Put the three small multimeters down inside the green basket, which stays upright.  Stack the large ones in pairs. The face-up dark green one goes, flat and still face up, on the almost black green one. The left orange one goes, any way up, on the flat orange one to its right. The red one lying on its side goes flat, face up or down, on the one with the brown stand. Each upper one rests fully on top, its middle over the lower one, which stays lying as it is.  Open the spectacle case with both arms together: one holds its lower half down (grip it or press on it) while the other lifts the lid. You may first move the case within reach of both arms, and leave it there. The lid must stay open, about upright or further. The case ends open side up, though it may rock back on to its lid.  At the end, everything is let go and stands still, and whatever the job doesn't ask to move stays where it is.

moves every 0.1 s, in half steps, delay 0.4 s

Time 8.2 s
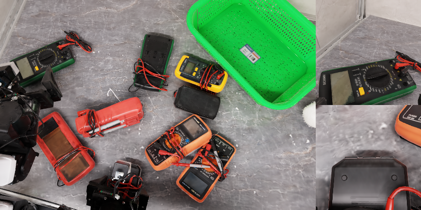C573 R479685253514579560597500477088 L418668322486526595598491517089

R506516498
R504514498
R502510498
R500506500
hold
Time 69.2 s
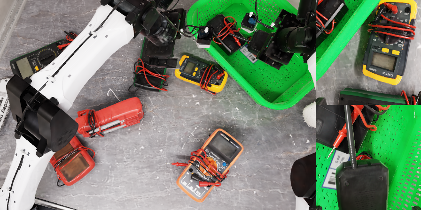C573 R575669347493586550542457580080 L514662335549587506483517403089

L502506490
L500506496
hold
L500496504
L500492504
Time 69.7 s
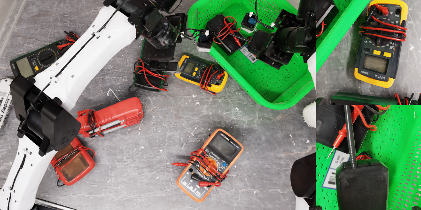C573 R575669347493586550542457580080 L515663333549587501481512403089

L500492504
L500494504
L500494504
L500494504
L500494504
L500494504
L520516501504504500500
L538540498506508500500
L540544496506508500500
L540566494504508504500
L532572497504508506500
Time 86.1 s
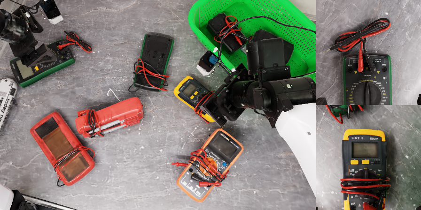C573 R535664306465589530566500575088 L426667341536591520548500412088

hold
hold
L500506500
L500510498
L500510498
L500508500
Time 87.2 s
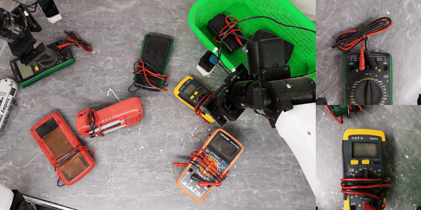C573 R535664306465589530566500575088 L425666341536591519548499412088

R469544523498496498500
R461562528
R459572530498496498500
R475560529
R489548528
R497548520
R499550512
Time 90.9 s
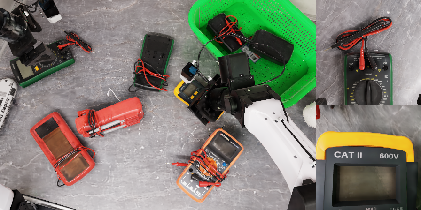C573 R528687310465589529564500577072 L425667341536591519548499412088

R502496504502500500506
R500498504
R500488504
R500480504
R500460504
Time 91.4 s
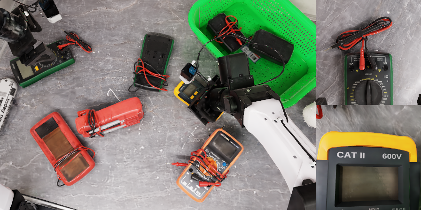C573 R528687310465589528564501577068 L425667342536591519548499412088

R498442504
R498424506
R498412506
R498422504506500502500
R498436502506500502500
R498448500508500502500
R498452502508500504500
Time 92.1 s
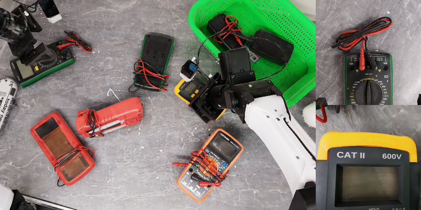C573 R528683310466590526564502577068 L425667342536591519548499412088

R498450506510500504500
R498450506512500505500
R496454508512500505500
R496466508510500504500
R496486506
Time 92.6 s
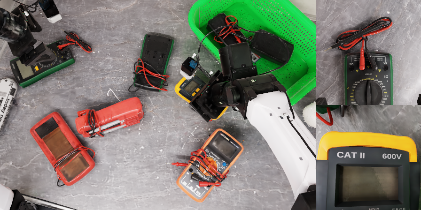C573 R528681309467591524564503577068 L425667342536591519548499412088

R496502504
R498506504
R498506502
R498506502
R498506502
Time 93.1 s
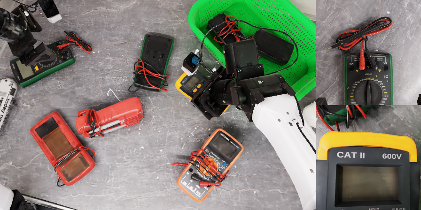C573 R528674310466589529564500577068 L425667342536591519548499412088

R498508500
R500508500
R500508500
R500508498
R500508498
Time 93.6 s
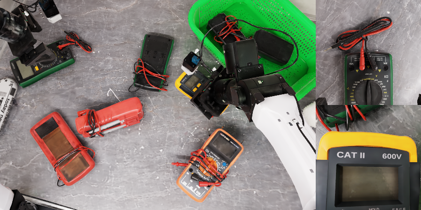C573 R528673310465589530564500577068 L425667342536591519548499412088

R512478503
R524450505
R542428510496500498500
R554424506
R570450499492498496500
R578478491486496495500
R559506483484494495500
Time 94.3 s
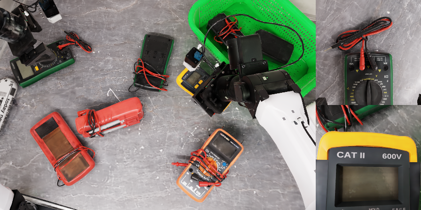C573 R529668312464588531565499576068 L425667342536591519548499412088

R559514487484494497500
R561512489486492497500
R544506492490492500500
R556500496492494500500
R564500497492494500500
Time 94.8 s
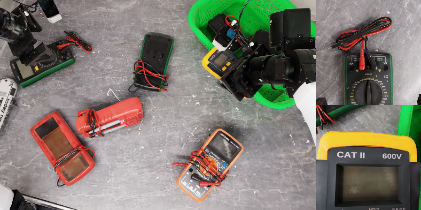C573 R544657317466588533567497574068 L425667342536591519548499412088

R548502496492494500500
R556508498492494500500
R558514497490494502500
R542514496490494502500
R542536500490494502500
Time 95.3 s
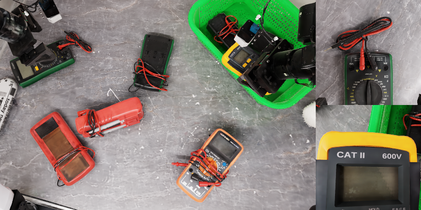C573 R556655320467589532566498575068 L425667342536591519548499412088

R540556502490494502500
R524550501490494502500
R512566507492494502500
R501572512496496502500
R496558510
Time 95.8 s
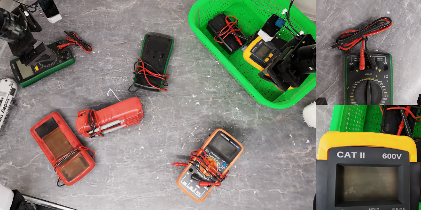C573 R569656323467589532566497575068 L425667342536591519548499412088

R494576510494496504500
R492582510494496504500
R490580508494496504500
R490576500494496502500
R490564498494496502500
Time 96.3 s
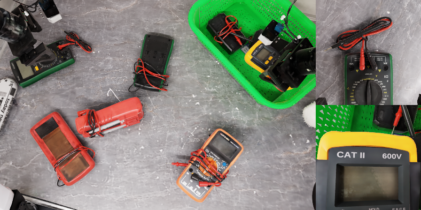C573 R572666326467589531566498575068 L425667342536591519548499412088

R490554498496496502500
R492546496494498502500
R490546490494498502500
R491544486492498502500
R491544484492498504500
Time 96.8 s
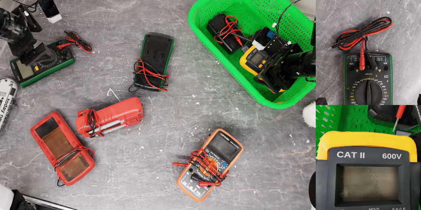C573 R572677328467589531566499575068 L425667342536591519548499412088

R491540486492498504500
R491542486492498504500
R489544483492498504500
R489542481490498504500
R491536482490498502500
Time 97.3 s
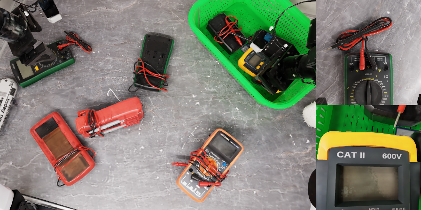C573 R573681329467589532566498575068 L425667342536591519548499412088

R491526484490498502500
R491524484492498502500
R491524484490498502500
R491524484490498502500
R491524484490498502500
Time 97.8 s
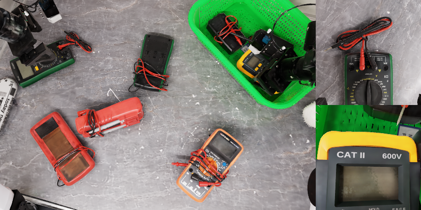C573 R573684329467589532566498575068 L425667342536591519548499412088

R493518484492498502500
R493510488494498502500
R493510488
R492510490
R494510490
R494510490
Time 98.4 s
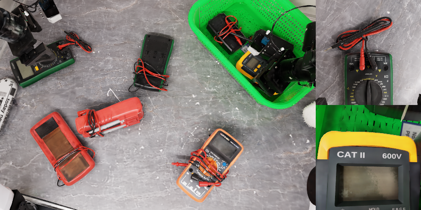C573 R572685329466589531566499575068 L425667342536591519548499412088

R494510490
R494510490
R496510490
R496508490
R498508490
R498508492
R498508492
R498508492
R498508492
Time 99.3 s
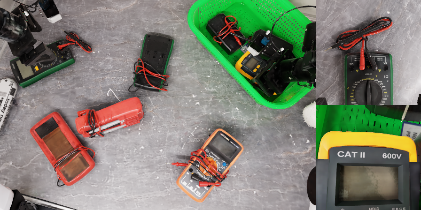C573 R572685329465589531565499576068 L425667342536591519548499412088

R498508492
R498508492
R500508492
R498508492
R500508492
R498508492496500498516
R498508492496500498516
R502502498498500498510
R506494508
R506494508
R506494508
R506494508
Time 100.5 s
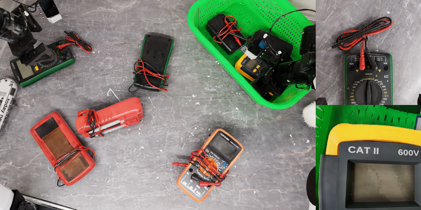C573 R571687327464589527564502577083 L425667342536591519548499412088

R506494508
R506480508
R506464508
R506448508
R506434510
R504422510506502500500
R504414510508502500500
R504432508506502500500
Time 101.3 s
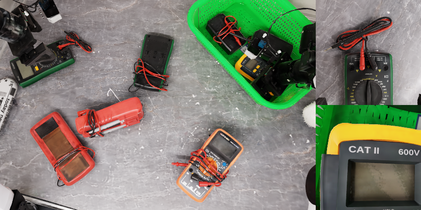C573 R571686326465590526564503577083 L425667342536591519548499412088

R506454506506502500500
R506472506506502500500
R506480508508502500500
R507478512510502500500
R507478514510502500500
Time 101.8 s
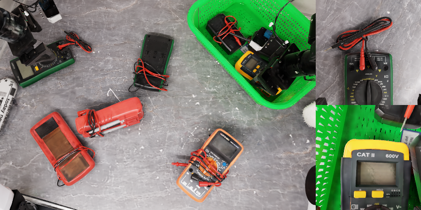C573 R571676327466590526564503577083 L425667342536591519548499412088

R507478514510502500500
R505480512508502500500
R505480512508502500500
R506482508508502500500
R504482508506500500500
R502482504
R500484500
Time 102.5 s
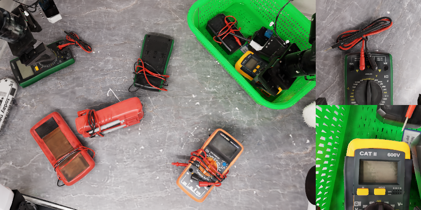C573 R571675327466590525564503577083 L425667342536591519548499412088

R500486500
R500488500
R500490500
R498494500
R500498498
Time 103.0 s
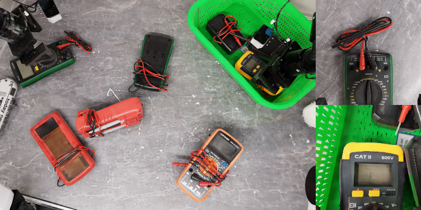C573 R571674328466590527564501576083 L425667342536591519548499412088

hold
hold
hold
hold
hold
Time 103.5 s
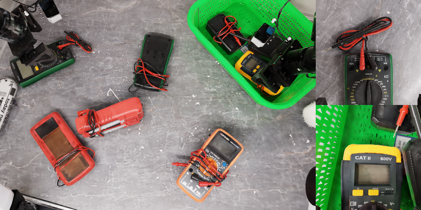C573 R571673328466590528564501577083 L425667342536591519548499412088

L496530502500504500500
L490560504498506502500
L492560502498506502500
L492576498494504500500
L494582496494504500500
L496572496
L496570496
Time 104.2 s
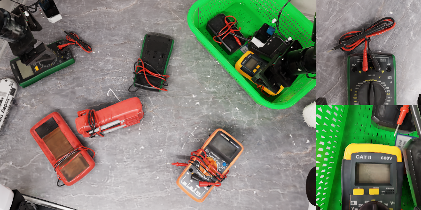C573 R571673328465590528564501577083 L425668343536591521547501412088

L498562498
L498562496
L498554492
L498550492494500500500
L498548490494500500500
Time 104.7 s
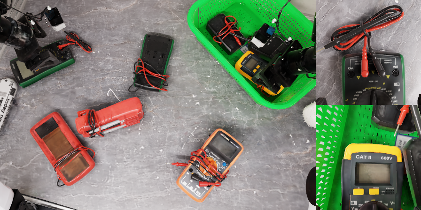C573 R571673328465590528564501577083 L424677343536591520546501411088

L498548490494500500500
L499552488492500500500
L499552488492500500500
L499552488492500500500
L499548488492500500500
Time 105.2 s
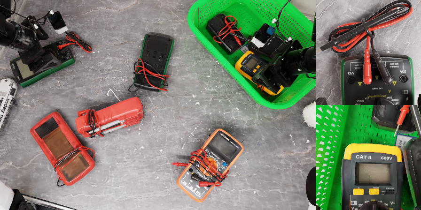C573 R571673328465590528564501577083 L424681344536591521546502411088

L499548486492500500500
L499548486492502500500
L499548486492502500500
L499548486490502502500
L499548486490500502500
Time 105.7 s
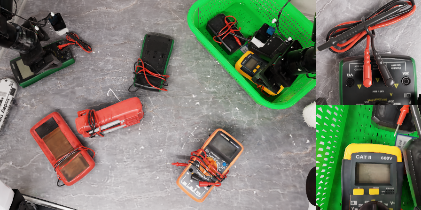C573 R571673328465590528564501577083 L424682344536591521546502411088

L499548488492502502500
L499548488492502502500
L499548488492502504500
L499546488492502504500
L499548488490502504500
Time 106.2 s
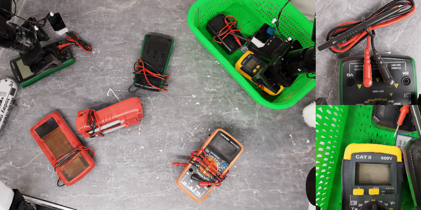C573 R571673328465590528564501577083 L424682344537590521546502411088

L497548488490500504500
L499546488492502504500
L500500500500500500500
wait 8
L500498492494500502500
L503492484490502504500
L501492486490502504500
L501492488492500504500
L500496490494500502500
L502498490494500502500
L502498492
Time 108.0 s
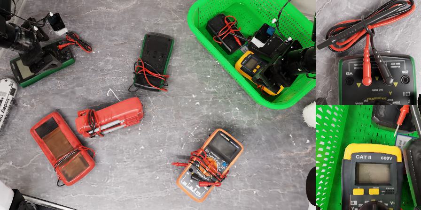C573 R571673328465590528564501577083 L424682343537590521547502412088

L504496492
L504496496
L504496498
hold
hold
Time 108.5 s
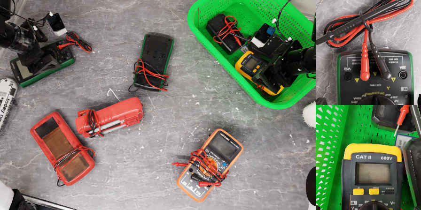C573 R571673328465590528564501577083 L423682342535592519547500412088

hold
hold
hold
L500510502
L500520502
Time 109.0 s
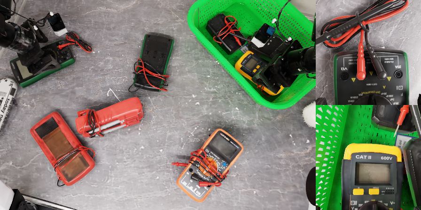C573 R571673328465590528564501577083 L424681342535592517547499412088

L500528502
L500530502
L500530498
L500530496
L500530494
L500532496
L500528496
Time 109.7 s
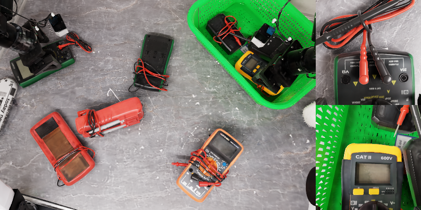C573 R571673328465590528564501577083 L424683342535592518547499411088

L500522496
L500516496
L500514496
L500514496
L500514496
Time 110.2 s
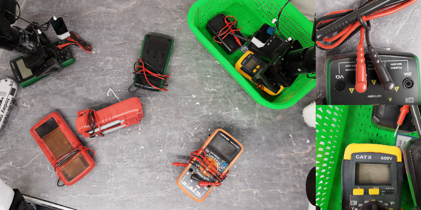C573 R571673328465590528564501577083 L424687342535592518547499411088

L500510496
L500506496
hold
hold
hold
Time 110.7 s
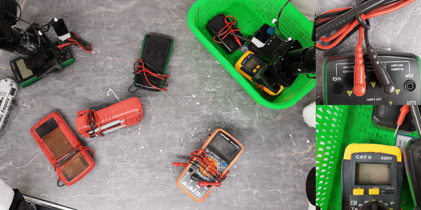C573 R571673328465590528564501577083 L424688342535592518547499411088

hold
L500500498500500500494
L500500498500500500494
L500498500500500500488
L500498500500500500488
L500498500500500500494
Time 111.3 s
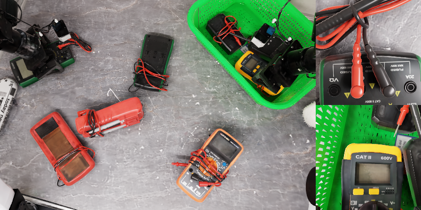C573 R571673328465590528564501577083 L424689342535592518547499411087

L500498500500500500494
L500498500500500500494
L500498500500500500504
L500488500
L500480500
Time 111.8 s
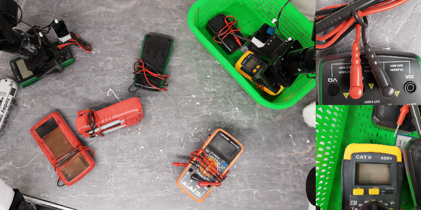C573 R571673328465590528564501577083 L424689342535592518547499411083

L500462500
L500442502
L500422504
L500404510506500498500
L499414512508500498500
L502428510510500498500
L502440508510500498500
L502446508510500498500
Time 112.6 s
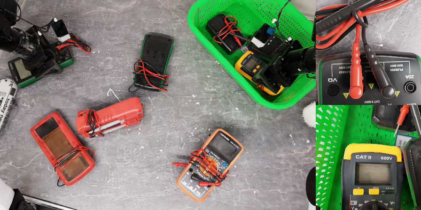C573 R571673328465590528564501577083 L424686340535593514547495412083

L499446512512500499500
L499444514514500499500
L499448516514500499500
L501462514510500498500
L502484508
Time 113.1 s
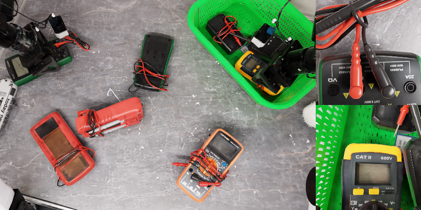C573 R571673328465590528564501577083 L424683340535593512547494412083

L502504500
L502512496
L502512496
L502510498
L502510498
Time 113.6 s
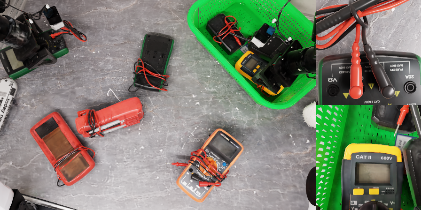C573 R571673328465590528564501577083 L423675342535592519547500412083

L502512498
L502510498
L500512498
L500512498
L500510498
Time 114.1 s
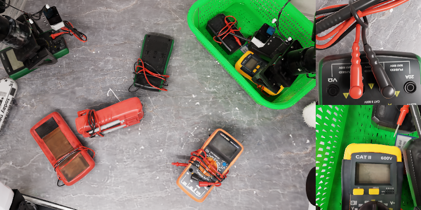C573 R571673328465590528564501577083 L424675342536592518546500411083

L530510499498490502500
L558508503496480502500
L562506503498480502500
L570494509502474504500
L565486517504466508500
L547480518506468508500
L553472522508466508500
L559470523510462508500
